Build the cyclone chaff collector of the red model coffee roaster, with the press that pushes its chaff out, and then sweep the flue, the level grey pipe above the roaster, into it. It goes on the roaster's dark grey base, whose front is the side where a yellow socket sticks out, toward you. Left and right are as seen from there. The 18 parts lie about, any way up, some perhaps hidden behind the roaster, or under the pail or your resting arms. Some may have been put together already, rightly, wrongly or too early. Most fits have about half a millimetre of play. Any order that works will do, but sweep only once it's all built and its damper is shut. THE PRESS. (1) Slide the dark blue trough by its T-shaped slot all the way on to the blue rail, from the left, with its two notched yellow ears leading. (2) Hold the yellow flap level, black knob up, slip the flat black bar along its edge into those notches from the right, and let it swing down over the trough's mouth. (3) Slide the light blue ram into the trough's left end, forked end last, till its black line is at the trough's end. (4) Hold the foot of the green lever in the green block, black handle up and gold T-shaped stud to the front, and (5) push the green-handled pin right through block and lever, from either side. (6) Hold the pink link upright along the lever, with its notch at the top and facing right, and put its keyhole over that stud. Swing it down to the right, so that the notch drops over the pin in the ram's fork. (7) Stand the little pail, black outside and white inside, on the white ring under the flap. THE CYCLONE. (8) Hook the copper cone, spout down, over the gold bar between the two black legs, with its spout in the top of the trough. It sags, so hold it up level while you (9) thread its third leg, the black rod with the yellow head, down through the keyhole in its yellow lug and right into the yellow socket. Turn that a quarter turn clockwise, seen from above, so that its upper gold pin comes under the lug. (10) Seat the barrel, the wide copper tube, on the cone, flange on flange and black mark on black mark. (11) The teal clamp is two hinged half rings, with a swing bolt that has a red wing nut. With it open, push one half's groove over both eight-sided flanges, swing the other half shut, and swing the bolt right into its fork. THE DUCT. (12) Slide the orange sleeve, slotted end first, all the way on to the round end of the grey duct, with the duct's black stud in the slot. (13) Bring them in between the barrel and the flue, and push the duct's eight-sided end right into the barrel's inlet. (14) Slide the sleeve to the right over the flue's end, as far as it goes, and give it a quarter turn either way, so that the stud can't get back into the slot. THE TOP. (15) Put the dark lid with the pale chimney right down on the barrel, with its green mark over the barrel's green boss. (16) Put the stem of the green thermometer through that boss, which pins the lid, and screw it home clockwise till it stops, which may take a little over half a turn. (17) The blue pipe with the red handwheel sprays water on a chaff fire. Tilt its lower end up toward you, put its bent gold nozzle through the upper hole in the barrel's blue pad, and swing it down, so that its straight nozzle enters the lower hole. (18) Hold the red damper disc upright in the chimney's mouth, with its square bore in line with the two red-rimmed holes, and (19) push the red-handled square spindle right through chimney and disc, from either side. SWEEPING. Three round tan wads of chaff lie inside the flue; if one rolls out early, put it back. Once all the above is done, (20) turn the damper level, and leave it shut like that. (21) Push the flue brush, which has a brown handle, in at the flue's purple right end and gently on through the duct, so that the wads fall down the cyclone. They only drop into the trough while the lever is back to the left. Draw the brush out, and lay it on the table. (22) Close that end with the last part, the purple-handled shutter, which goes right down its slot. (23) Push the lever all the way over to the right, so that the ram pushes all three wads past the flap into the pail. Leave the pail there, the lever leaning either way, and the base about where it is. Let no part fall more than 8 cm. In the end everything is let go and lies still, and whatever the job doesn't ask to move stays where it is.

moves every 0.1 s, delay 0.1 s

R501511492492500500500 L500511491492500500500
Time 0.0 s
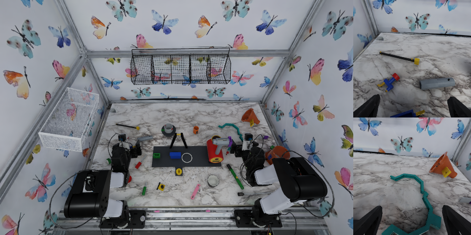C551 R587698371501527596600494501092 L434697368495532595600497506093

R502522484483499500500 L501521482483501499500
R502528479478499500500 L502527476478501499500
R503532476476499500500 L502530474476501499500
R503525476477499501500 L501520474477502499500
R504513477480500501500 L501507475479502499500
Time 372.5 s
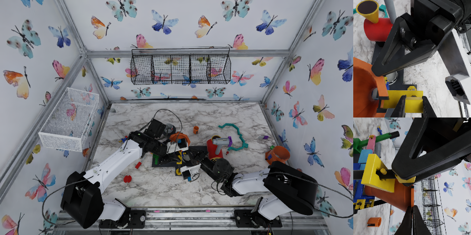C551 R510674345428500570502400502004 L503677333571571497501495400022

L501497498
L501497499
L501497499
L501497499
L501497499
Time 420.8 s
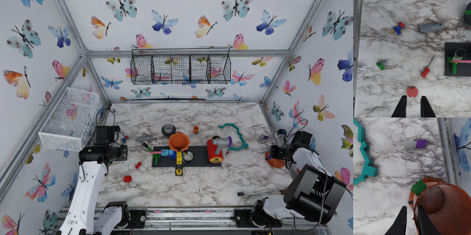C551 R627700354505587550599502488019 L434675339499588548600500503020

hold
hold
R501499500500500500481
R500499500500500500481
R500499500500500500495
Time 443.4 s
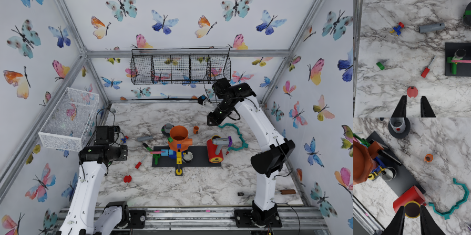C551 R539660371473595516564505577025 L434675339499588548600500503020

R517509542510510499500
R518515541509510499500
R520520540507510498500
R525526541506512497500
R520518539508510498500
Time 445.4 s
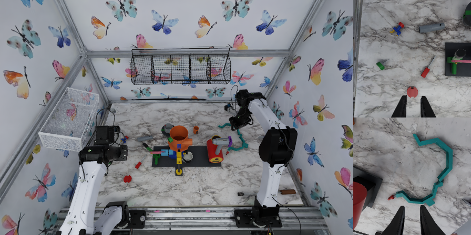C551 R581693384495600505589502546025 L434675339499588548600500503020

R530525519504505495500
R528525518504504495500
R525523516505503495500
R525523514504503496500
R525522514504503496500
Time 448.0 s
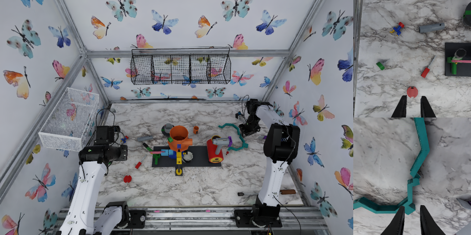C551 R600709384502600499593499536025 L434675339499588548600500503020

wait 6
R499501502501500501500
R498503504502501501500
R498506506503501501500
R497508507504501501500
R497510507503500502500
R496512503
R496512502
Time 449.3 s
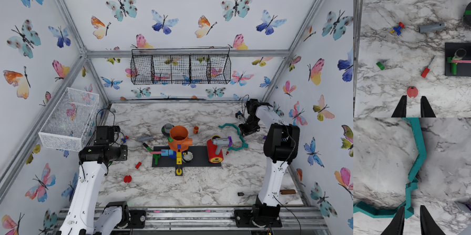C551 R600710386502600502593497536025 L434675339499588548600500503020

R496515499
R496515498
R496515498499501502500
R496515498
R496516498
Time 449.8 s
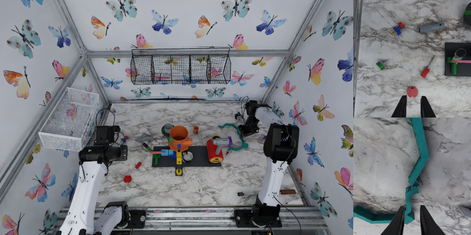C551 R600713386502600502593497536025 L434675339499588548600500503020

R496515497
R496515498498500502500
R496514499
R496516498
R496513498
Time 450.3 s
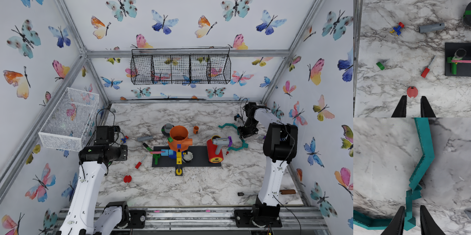C551 R600716385502600501593498536025 L434675339499588548600500503020

R496510498
R497508499
R497507499
R496506499
R496507498
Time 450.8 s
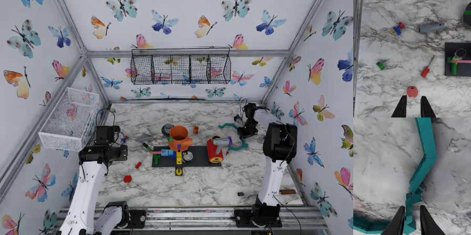C551 R600717385502600501593498536025 L434675339499588548600500503020

R497506498
R498505499
R499502500
hold
hold
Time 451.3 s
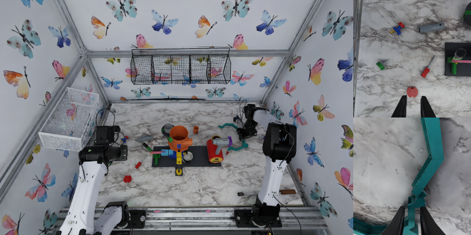C551 R599719385500600500593500536025 L434675339499588548600500503020

hold
R500499500499501500475
R500499500499501500475
R500499500499500500492
R500499500500500500493
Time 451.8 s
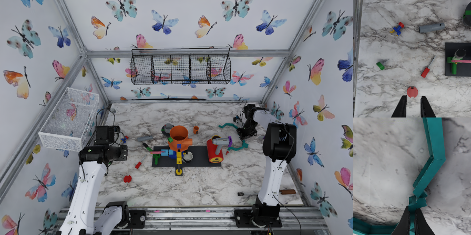C551 R599719385500600500593500536008 L434675339499588548600500503020

R500499500500500500493
R500499500500500500493
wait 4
R500488494497500500493
R499476487494500500493
R499471493497501500493
R500472501501501499493
R501480504504509499493
R501485506505517499493
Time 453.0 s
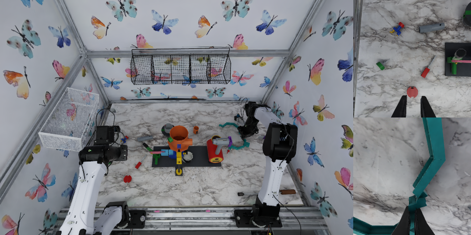C551 R599714383499600496594502535008 L434675339499588548600500503020

R500488504505523499493
R499489503505526499493
R499489502505528498493
R498490501505528498493
R497490499506529498493
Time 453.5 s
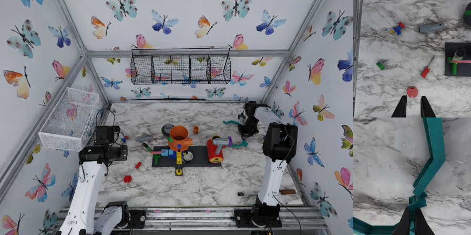C551 R599714383499600496600501508008 L434675339499588548600500503020

R498488498506529498493
R498486497507529498493
R499484498508529498493
R499485495508529498493
R498486494508529498493
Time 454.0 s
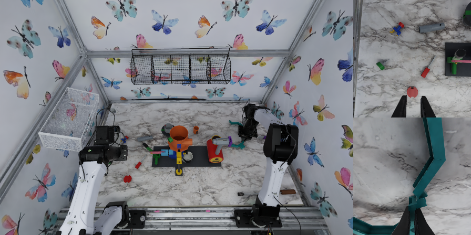C551 R598715379499600495596499473008 L434675339499588548600500503020

R497487491508528498493
R497487490508528498493
R497487487508529498493
R498488486508529498493
R497489482508529498493
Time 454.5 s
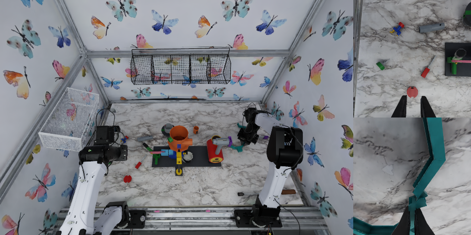C551 R597715372500600495582498442008 L434675339499588548600500503020

R497489480508529498493
R496490477507529498493
R496490476507529498493
R497491473507529498493
R497492470506529498493
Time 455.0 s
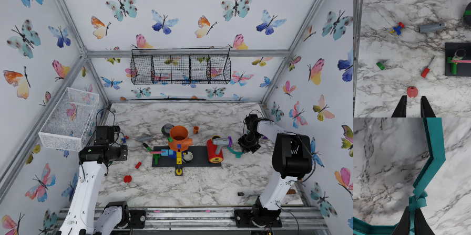C551 R595715359500600496557497418008 L434675339499588548600500503020

R497493467506529498493
R497493468506527498493
R498494479506520498493
R498495483505518498493
R499496485505516498493
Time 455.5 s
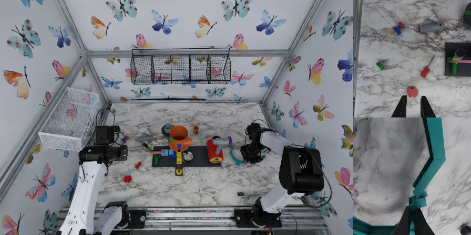C551 R593714345500600496529496404008 L434675339499588548600500503020

R499497481504515498493
R499496483504513498493
R500496490504510498493
R500497492504508498493
R500497492504507498493
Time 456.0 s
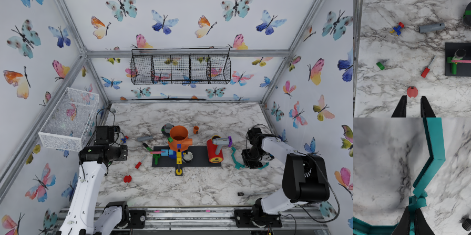C551 R592714339500600496513496401008 L434675339499588548600500503020

R500497491504506498493
R500497492504506498493
R501497492504506498493
R501498491504506498493
R501498493504504498493
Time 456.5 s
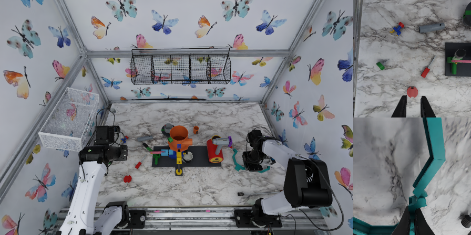C551 R592714335500600496505496400008 L434675339499588548600500503020

R501497497504502498493
R501497500503501498493
R502498500503500499493
R502498500503500499493
R502498500503500498493
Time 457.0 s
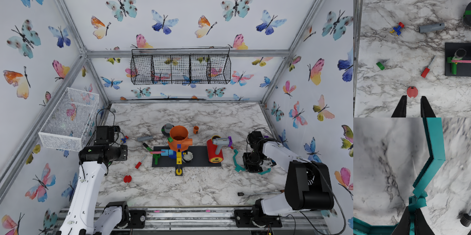C551 R592714334500600497502497400008 L434675339499588548600500503020

R502498500503500498493
R502499500
R502500501
R502500501
hold
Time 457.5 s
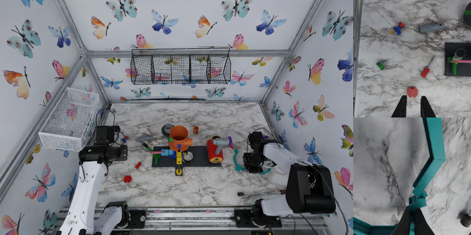C551 R592713334500600499502499400008 L434675339499588548600500503020

hold
hold
hold
hold
R500504503501500500493
R500508505502500501493
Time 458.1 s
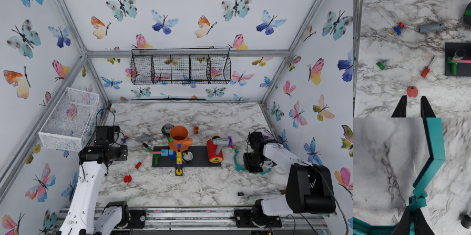C551 R592713334502600500502500400008 L434675339499588548600500503020

R500508504
R500509502
R500510500
R500511499
R500512498498500501493
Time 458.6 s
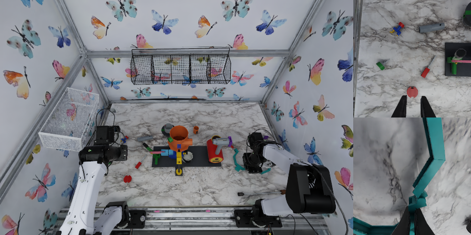C551 R592715335502600502502502400008 L434675339499588548600500503020

R500512498497500501493
R500511497497499501493
R500509497
R500506498
R500505499
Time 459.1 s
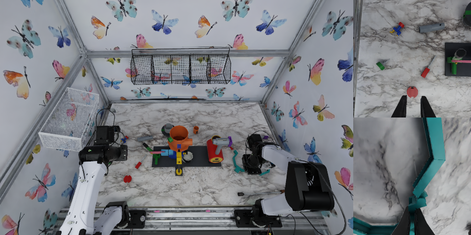C551 R592718334502600501502501400008 L434675339499588548600500503020

R500504499
R500504498
R500504498
R500503498
R500502499
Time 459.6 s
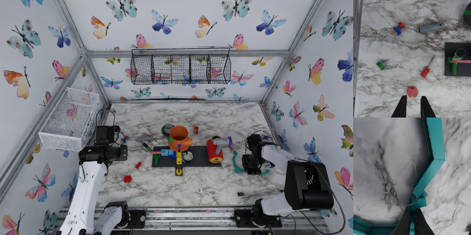C551 R592719334502600500503500400008 L434675339499588548600500503020

hold
hold
R499500500500501501514
R499500500500501500514
R499500500500501500511
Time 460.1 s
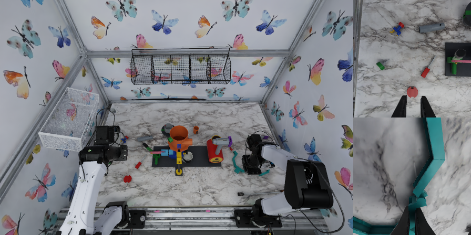C551 R592719334501600500503500400015 L434675339499588548600500503020

hold
hold
hold
hold
hold
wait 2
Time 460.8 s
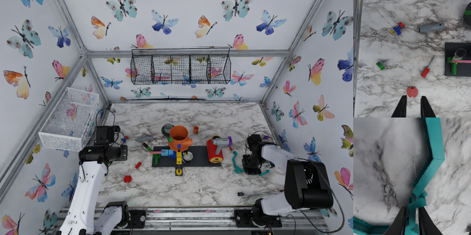C551 R592719334501600500502500400021 L434675339499588548600500503020

R500491492497500500500 L507498499500508503515
R500482485493500500500 L513496497501516507515
R501476489495499500500 L518494495502522509508
R502472499499499499500 L519493493503524511500
R504471506504492497500 L517493491503524511500
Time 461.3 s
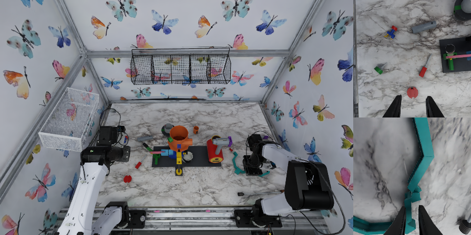C551 R592716331501600495502495400021 L439673339502587550599505489035

R505473507507484495500 L517495490502524511500
R507472507508477493500 L517497489501524511500
R507472507508473492500 L519498489501524511500
R507472508508471492500 L520498488501525512500
R507472509508471492500 L520498488501525512500
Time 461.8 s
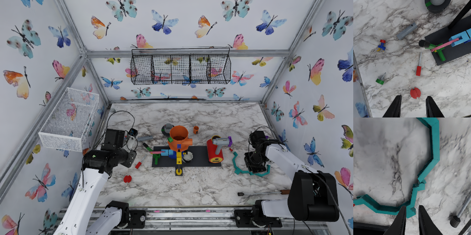C551 R593708334505600504520503402021 L447671336507585552589518459035

R507471509508470492500 L520498487501525511500
R507470509508470492500 L520498486501525511500
R507470509509470491500 L522497485500526511500
R507471509509470491500 L523497485499526510500
R507471509509470491500 L525496484499525510500
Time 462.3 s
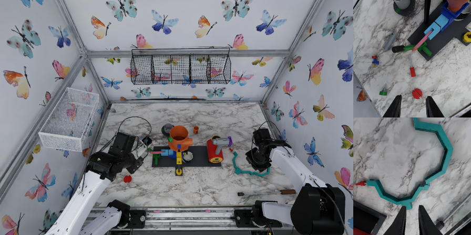C551 R595699336508598516555509417021 L458671331515586549564529429035

R507470511509470492500 L526497484498525510500
R507469511510471492500 L531499482495524510500
R506469511510471492500 L534500481493523510500
R503475509508478494500 L523501487494515507500
R502477508507480496500 L523504487493510507500
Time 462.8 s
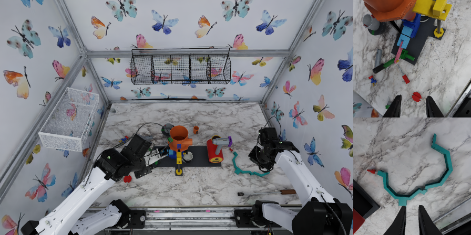C551 R596692337509596526579509439021 L472670324521590538533530411035

R502478508507481496500 L525505486491507507500
R502476508508480496500 L535505483489508507500
R501474509510479496500 L537509484489504508500
R500474510510479496500 L535512483490501508500
R500474509509479496500 L535512483491499508500
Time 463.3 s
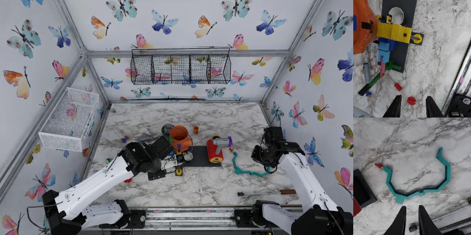C551 R597688338507595531589508455021 L484673320516595526520523405035

R499477509508484497500 L522508489494497506500
R500478508508484498500 L523508493496495504500
R500477508509483498500 L526508494497495503500
R500475508509482497500 L536510494498495503500
R499476508509484497500 L531510495498496502500
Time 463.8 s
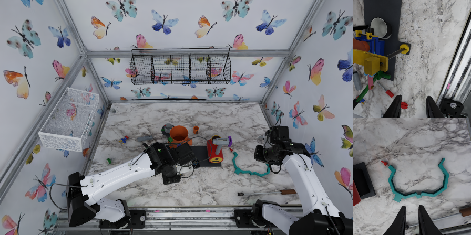C551 R598684339503593536596507473021 L497677315510598519518517403035

R499476508509484497500 L532510500500494499500
R501476508509483496500 L534509503501492497500
R502474508510482496500 L542510505502492496500
R501476508510485496500 L536510504502493496500
R501479507509488496500 L535512505502492496500
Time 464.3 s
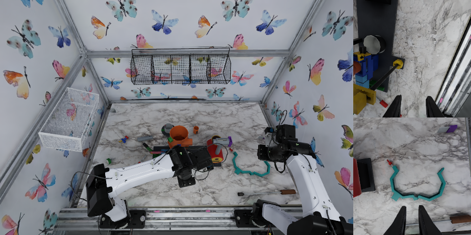C551 R599680340499591541599505491021 L512683315510598519523516404035

R501481507508490496500 L536512507502491495500
R503480507508491496500 L543514508502490494500
R503481508507493496500 L536512507501492495500
R501483507507495497500 L536513508501491495500
R500485506506496498500 L538513509502490494500
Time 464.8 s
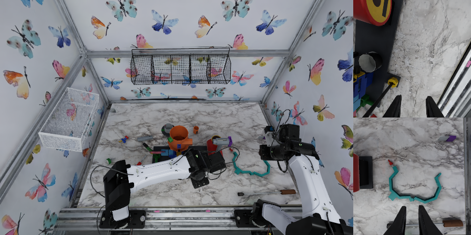C551 R600678341499590543600501498021 L524688316513597521531516406035

R500486506506497499500 L543516511502489493500
R500486506506498499500 L535515508502491494500
R500486506506498499500 L534515511502490493500
R499487505505498500500 L536514513502490492500
R499491504504499500500 L543516515502489491500
